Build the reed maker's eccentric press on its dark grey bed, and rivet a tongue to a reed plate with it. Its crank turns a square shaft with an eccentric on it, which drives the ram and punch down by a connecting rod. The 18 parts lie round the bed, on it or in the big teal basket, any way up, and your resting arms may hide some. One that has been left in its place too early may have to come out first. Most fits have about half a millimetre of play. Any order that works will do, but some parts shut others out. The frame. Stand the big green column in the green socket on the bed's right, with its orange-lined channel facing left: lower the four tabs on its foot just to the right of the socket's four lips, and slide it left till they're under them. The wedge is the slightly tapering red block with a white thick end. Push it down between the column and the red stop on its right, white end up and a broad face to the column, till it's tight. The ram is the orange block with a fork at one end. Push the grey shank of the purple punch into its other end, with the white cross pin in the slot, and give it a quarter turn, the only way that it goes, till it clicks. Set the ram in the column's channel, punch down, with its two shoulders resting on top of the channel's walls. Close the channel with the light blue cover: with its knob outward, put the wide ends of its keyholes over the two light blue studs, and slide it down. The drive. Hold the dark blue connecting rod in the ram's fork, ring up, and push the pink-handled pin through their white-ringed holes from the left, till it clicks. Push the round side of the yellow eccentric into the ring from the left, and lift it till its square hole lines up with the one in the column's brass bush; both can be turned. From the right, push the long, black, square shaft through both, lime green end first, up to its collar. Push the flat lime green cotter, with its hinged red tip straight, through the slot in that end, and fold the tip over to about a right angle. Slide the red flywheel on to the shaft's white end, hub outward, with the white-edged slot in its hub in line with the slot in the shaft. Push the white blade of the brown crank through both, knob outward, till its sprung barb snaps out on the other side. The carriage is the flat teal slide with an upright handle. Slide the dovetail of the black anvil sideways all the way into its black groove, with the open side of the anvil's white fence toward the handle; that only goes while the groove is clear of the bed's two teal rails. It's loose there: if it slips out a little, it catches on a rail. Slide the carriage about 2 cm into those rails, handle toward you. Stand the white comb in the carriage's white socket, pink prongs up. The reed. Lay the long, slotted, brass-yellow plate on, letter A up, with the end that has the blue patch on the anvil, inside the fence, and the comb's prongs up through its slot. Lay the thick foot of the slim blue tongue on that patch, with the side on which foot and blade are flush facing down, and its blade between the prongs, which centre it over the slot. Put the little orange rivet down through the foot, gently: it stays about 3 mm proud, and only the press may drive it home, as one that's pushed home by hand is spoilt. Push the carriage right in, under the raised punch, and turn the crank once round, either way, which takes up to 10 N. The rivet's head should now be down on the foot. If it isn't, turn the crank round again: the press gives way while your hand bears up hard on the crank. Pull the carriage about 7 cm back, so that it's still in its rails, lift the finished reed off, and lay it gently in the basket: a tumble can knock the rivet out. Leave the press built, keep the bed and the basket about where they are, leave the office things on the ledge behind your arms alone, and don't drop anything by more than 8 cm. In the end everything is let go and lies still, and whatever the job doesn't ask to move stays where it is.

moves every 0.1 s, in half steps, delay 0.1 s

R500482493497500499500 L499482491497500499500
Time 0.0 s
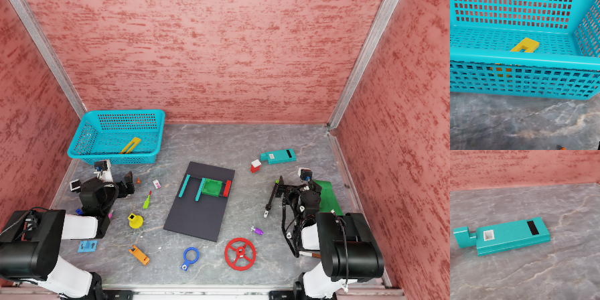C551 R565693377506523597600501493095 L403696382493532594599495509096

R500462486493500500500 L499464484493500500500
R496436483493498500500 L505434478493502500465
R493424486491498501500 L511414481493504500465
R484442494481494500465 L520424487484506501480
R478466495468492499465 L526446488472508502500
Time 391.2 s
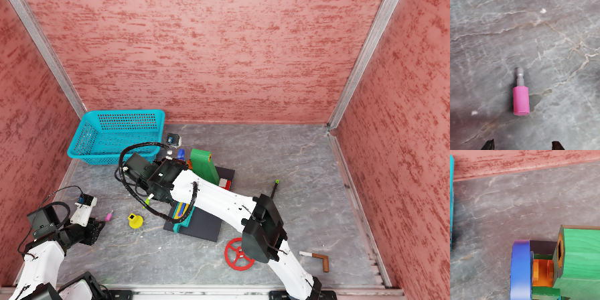C551 R465662372512553584599503484010 L395706340516574565597499477037

R534504518515516490491
R533506517514514493491
R534504518514514493491
R531494518516514495491
R528480517517514496491
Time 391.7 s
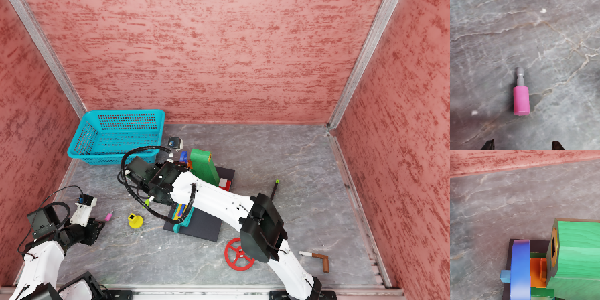C551 R466667373515552584598500482010 L395706340516574565597499477037

R528478513517512496492
R528480513517512496491
R527480511516512495492
R528480510514512496491
R527480508511510495492
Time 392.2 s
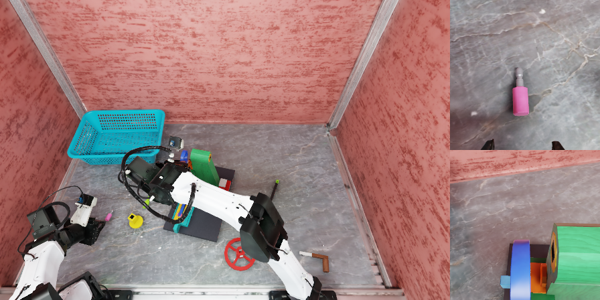C551 R467666374516550585598500481010 L395706340517574566597499476037

R523482506509508496492
R514482503509506499492
R507484500506504501492
R502488499
R499492498
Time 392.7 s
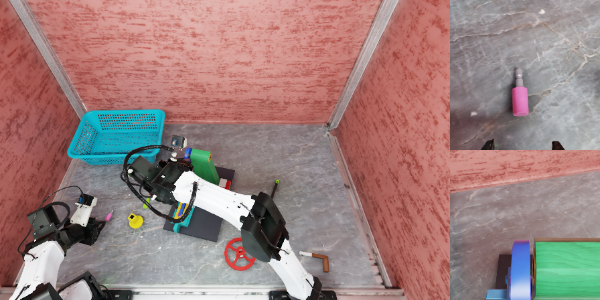C551 R470665375521546586597499477010 L395706340517574566597499476037

R498496497
R496496498
R496496498
R497496499
R497496499
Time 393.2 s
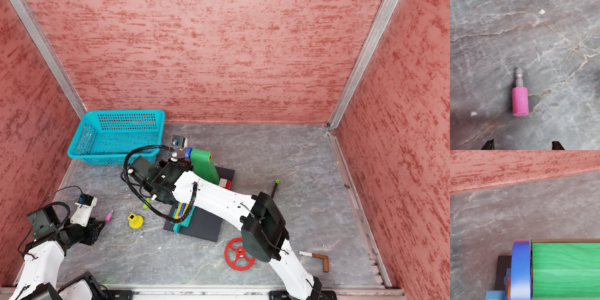C551 R470665375521546586597499477010 L395706340517574566597499476037

R497496499
R497496499
R497498499
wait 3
L502516518503494501500
L504530528506490501500
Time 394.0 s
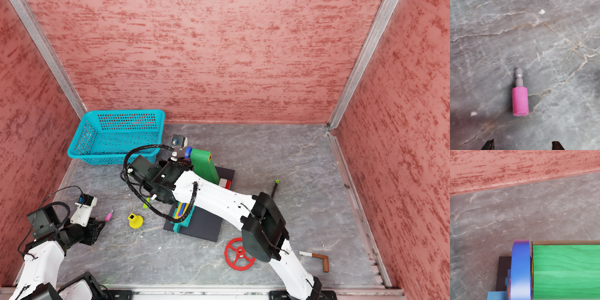C551 R470664375521546586597499477010 L395706341516573566597499477037

L504534531506488501500
L497526531505488504500
L485512536509488506500
L485510536507490507500
L488514529506492506500
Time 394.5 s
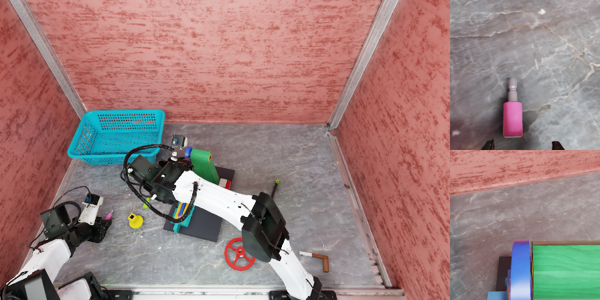C551 R470664375521546586597499477010 L397713345517573566598497479037

L492512524504494507500
L493510522504494507500
L493510519504496507500
L494510516503494505500
L494510513502494503500
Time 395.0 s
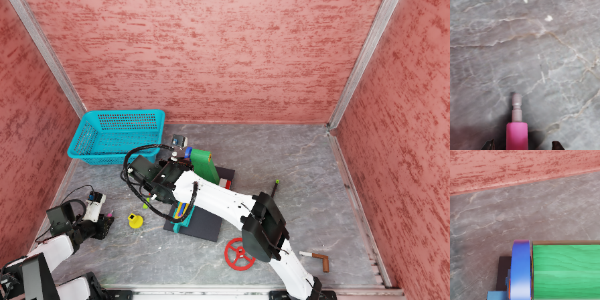C551 R470664375521546586597500477010 L397715348516572567598498479037

L495508511501496504500
L494506509501496504483
L494504506502496506483
L494500506503496505491
L493500504503496505500
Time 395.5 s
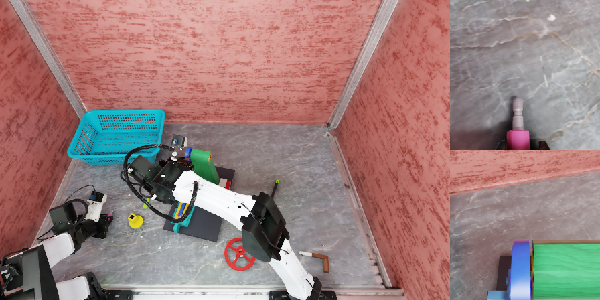C551 R470664375521546586597500477010 L398716349516572567598498479021

L494502502501496504500
L494502502
L496502501499496503480
L498502501501496502480
L498502501500498500488
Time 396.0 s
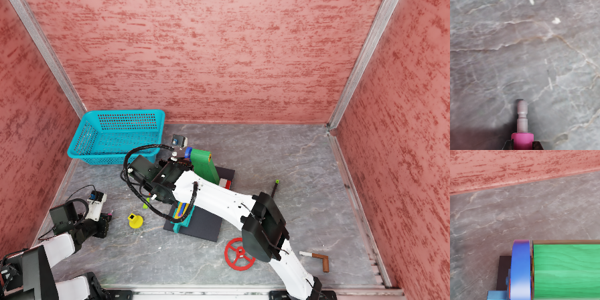C551 R470664375521546586597500477010 L397716350514572568598500481013

L499502498500498500488
L499502498498500501488
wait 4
L498492494
L498480489497500499490
L499448491504504502490
L500416500512508507490
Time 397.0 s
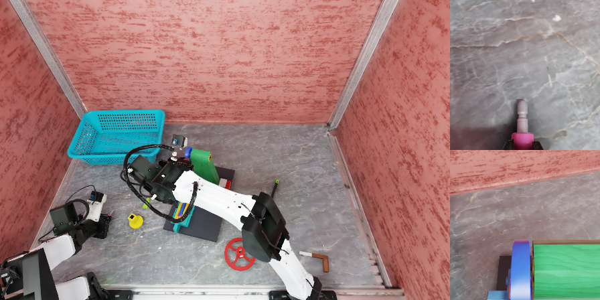C551 R470664375521546586597500477010 L397715348513573567598500481013

L509410521526518514490
L521426532531528518490
L535452535532534520490
L541456540538538521490
L543452546544540523490
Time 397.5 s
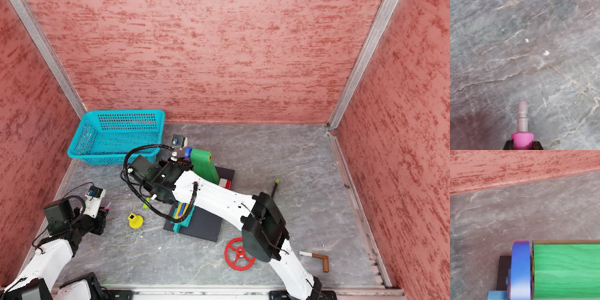C551 R470664375521546586597500477010 L399704352513564576595514471013

L541452547547540524490
L543446551548540526490
L544442552551540526490
L547438550554540527490
L548438547554540527490
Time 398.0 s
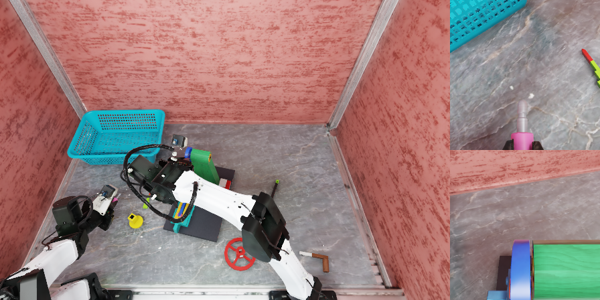C551 R470664375521546586597500477010 L406701359523550583584534457013

L550436546554540527490
L550434546556540527490
L553434544556540527490
L555434540556540527490
L559432538556540527490
